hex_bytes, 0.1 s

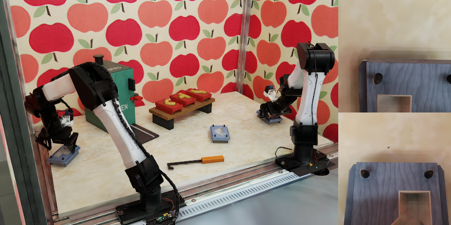R 480 603 1371, -20 76 62, 95 -1 32, 93. L -405 593 1031, 5 96 26, 98 1 -19, 93. Camera 632, 0 40 92, 100 0 0

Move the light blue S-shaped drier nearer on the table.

7FD7FB800800800800003800800800800800800000
